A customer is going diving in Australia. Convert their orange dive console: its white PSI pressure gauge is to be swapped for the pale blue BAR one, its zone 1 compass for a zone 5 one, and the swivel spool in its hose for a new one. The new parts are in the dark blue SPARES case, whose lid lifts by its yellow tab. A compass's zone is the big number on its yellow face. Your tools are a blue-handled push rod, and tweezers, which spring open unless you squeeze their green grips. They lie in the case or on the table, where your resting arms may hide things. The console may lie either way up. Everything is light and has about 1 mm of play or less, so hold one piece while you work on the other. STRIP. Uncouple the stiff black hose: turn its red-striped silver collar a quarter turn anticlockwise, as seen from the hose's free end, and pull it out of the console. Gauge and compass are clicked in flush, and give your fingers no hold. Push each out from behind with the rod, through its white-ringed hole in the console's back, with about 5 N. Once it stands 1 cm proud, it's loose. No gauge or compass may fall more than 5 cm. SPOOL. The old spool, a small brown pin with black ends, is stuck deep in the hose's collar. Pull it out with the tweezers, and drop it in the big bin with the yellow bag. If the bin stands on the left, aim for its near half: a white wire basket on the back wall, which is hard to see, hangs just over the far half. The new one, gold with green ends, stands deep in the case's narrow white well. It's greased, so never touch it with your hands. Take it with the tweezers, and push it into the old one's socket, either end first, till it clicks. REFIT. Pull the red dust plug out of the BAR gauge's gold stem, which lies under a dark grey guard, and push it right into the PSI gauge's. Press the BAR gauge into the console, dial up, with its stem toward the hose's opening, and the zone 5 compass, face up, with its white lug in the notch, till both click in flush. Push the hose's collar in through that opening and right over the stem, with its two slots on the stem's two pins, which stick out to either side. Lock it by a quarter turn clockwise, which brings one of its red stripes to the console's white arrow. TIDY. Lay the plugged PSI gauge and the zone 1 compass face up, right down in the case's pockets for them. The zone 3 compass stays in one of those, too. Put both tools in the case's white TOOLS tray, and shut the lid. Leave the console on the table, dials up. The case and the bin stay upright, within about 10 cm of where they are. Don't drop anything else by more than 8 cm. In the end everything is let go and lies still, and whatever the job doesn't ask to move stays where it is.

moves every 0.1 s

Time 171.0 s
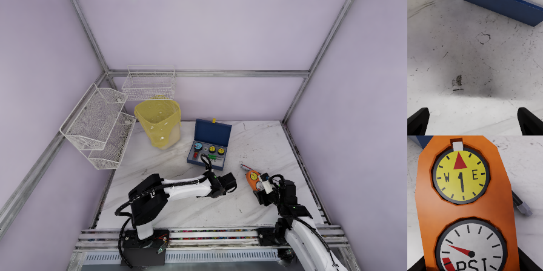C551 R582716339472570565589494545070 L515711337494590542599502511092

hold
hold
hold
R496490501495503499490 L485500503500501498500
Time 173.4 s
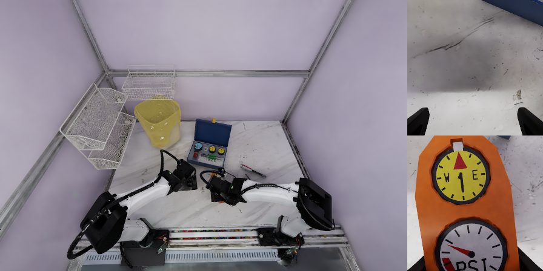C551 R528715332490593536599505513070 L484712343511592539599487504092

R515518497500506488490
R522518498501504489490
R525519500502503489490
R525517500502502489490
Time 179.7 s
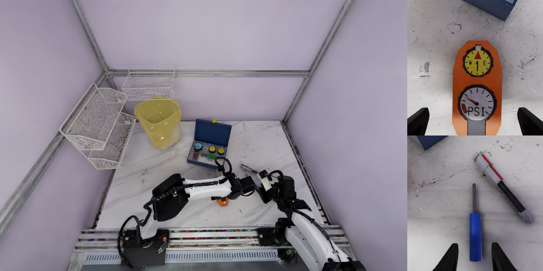C551 R581716342470572562588495548036 L530711335490590542598501520092

R495502507510497504500
R495498507508497504500
R494494507506497503500
R494492507505497503500
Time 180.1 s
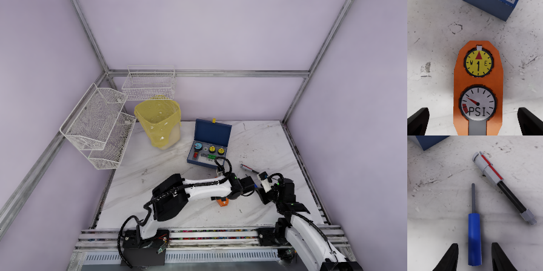C551 R581717342470569565588494547036 L530711335490590542598502520092

R494493506504497503500
R494494505504497503500
R494495504503497503500
R495497503502498502500
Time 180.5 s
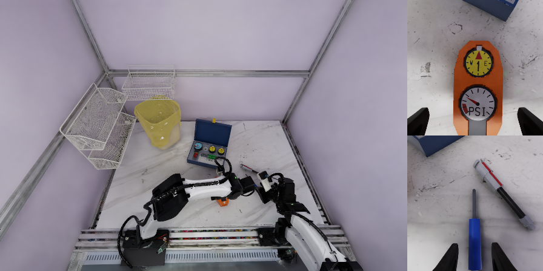C551 R581716343467567567587494549036 L530711335490590542598502520092

R497499501
hold
hold
hold
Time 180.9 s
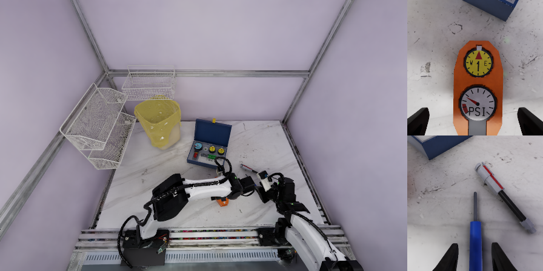C551 R580716343466566567587494549036 L530711335490590542598502520092

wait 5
R501501500495500499500 L501509502
R502501500490500498500 L501518504500501499500
R502500502487501497500 L501525505
R502493506487501496500 L499530506
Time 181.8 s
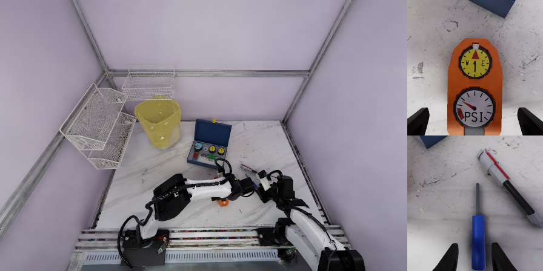C551 R580718343467573559587499550036 L531715335491590542598501520092

R503492506492501497500 L499531507
R503494503495501497500 L499531508
R503497499498501498500 L499522506
R503500501 L499513504
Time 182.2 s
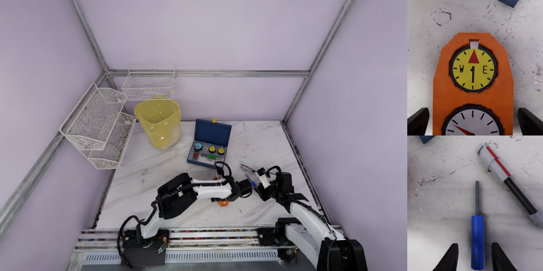C551 R580718343468578554587502550036 L531722337491590542598501520092

R503503503 L499506502
R503507503 L497504501
R503511502 L495504500
R503508501 L495503500
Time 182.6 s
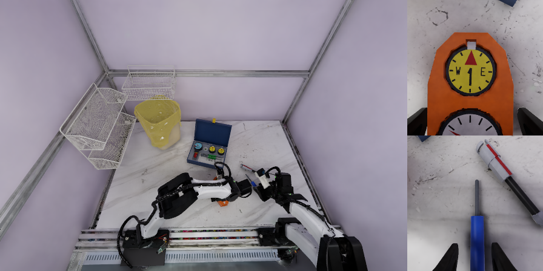C551 R580720343468578554587502550036 L531724338491590542598501520092

R503507502 L497501500
R502505504
R502506504
R502507503
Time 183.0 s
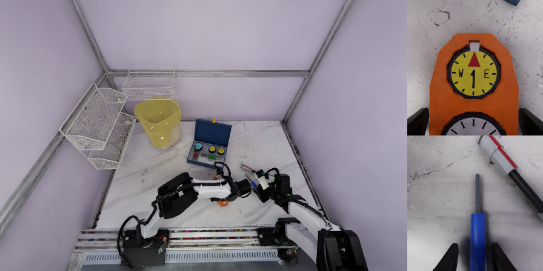C551 R580723343467578553587502550036 L531724338491590542598501519092

R503507503
R503507503
R503504503
R503502502
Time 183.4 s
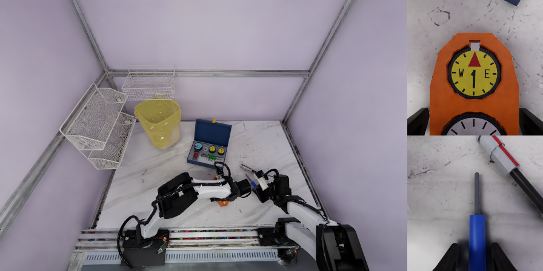C551 R580725343467577555587501550036 L531724338491590542598501519092

R503502500
R503502500
R503502500
R503502500
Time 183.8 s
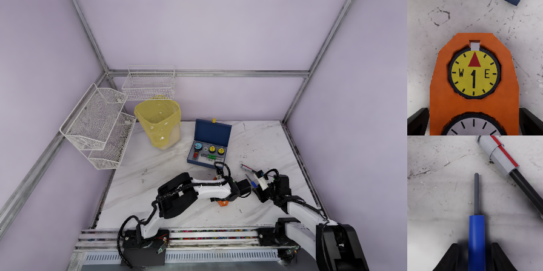C551 R580725344468577555587501550036 L531724338491590542598501519092

R503502500
R502502499
R502502499
R501502499
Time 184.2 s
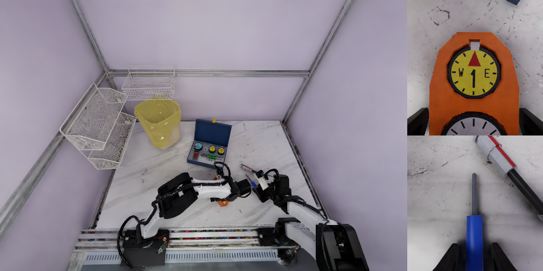C551 R581725344469577556587500549036 L531724338491590542598501519092

R501502498
R501502498
R501502498
R500502498498500499465 L500499500501501500460
R500502498498500499465 L500499500501501500460
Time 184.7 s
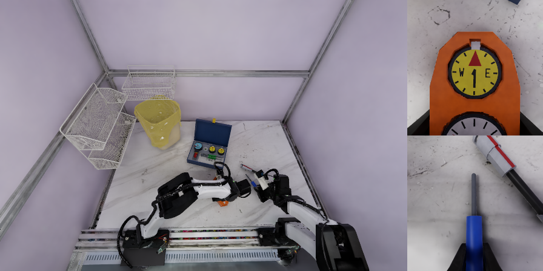C551 R581725344469577556587500549016 L531724338491590542598501519071

R500502498498500500485 L500499500501501500460
R500501498499500500485 L500498500501500500460
R500501498499500500485 L500498500501500500460
L500498500500500500460
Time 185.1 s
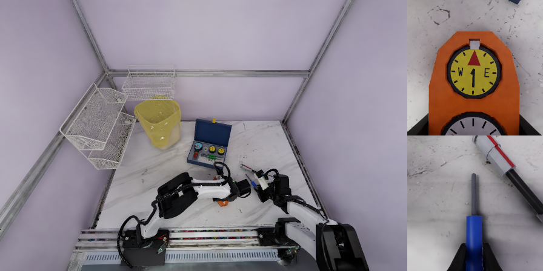C551 R581725344469577556587500549016 L531724338491590542598501519068

R500502498 L500498501
R500502498 L500499500
R500494498503500500490 L500499500
R500487499507500501490 L500499500
R500479499512501503490 L500499500
R498473503516500504490 L500499500
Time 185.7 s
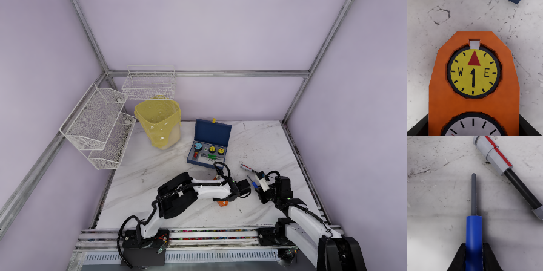C551 R581722342470574560588497548016 L530724338491590542598501519068

R497474506515500505490 L500499501
R496476506514499505490 L501499501
R496478506512499505490
R495479505511499506490
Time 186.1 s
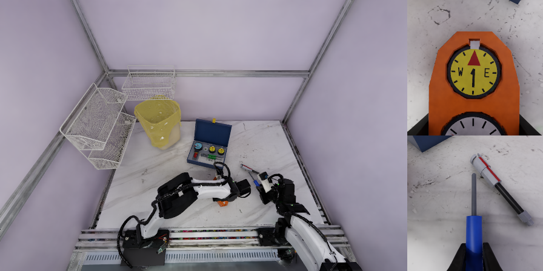C551 R582717343470567568588492547016 L530724337491590542598501519068

R494479506511498506490
R494480506511498506490
R494480506511498506490
R494479507512498506490
